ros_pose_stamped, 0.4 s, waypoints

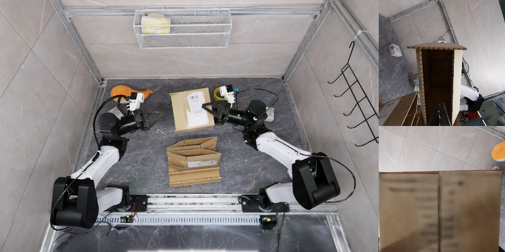R 290 -40 307, 22 97 8, 36 -1 -93, 86. L 271 128 303, 31 -95 10, -36 -1 93, 0. Camera -150 13 922, 51 1 -86, 0 -100 -1
right_pose: {position: {x: 0.2903, y: -0.0396, z: 0.3065}, orientation: {x: -0.678, y: -0.048, z: -0.213, w: 0.702}}
right_gripper: {position: 0.0858}
left_pose: {position: {x: 0.2705, y: 0.1281, z: 0.3032}, orientation: {x: 0.669, y: -0.014, z: 0.243, w: 0.702}}
left_gripper: {position: 0.0000}

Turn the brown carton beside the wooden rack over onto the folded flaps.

right_pose: {position: {x: 0.2858, y: -0.0420, z: 0.3219}, orientation: {x: -0.662, y: -0.066, z: -0.229, w: 0.710}}
right_gripper: {position: 0.0808}
left_pose: {position: {x: 0.2718, y: 0.1275, z: 0.3177}, orientation: {x: 0.663, y: -0.028, z: 0.268, w: 0.699}}
